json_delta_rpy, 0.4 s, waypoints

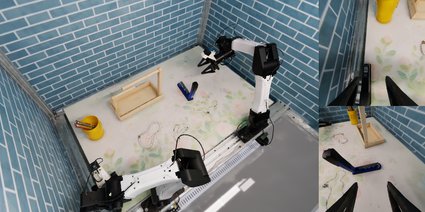R 427 -279 152, 29 79 -53, 94 -35 -1, 60. L 173 476 125, 64 4 -77, 4 -100 -2, 53. Camera -116 403 934, 48 -33 -81, -57 -82 0

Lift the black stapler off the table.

{"right": {"position": {"x": 0.0, "y": 0.1, "z": -0.3}, "rotation": {"roll": 0.2, "pitch": 0.0, "yaw": 0.0}, "grip": 0.67}, "left": {"position": {"x": -113.3, "y": 21.3, "z": -36.6}, "rotation": {"roll": -1.1, "pitch": -4.4, "yaw": -0.4}, "grip": 0.61}}
